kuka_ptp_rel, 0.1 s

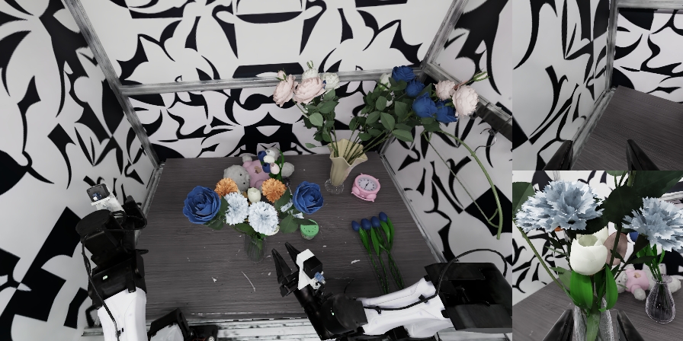R joints 89 85 25 77 61 -9, 154 12 259, 88 45 13, 46 -88 -9, 32. L joints 27 43 45 -13 0 0, 279 436 325, 88 41 -23, 42 -91 0, 41. Camera -75 68 824, 67 0 -74, -4 -100 -3

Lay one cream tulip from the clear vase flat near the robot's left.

R: PTP_REL {A1 -2.05, A2 1.37, A3 2.49, A4 -1.89, A5 -1.92, A6 0.90}
R: GRIP(27.3)
L: GRIP(40.2)
